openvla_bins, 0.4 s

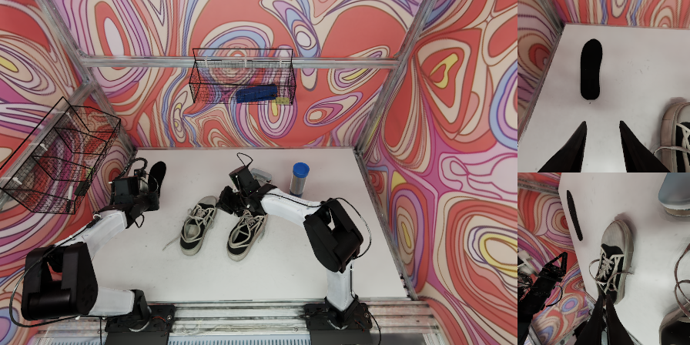R -145 120 862, -73 26 63, 63 62 48, 3. L -410 96 903, -10 -9 99, 99 -9 9, 42. Camera 873, 0 -63 -78

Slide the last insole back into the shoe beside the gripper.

128 128 128 128 128 128 8 112 125 137 135 125 123 118
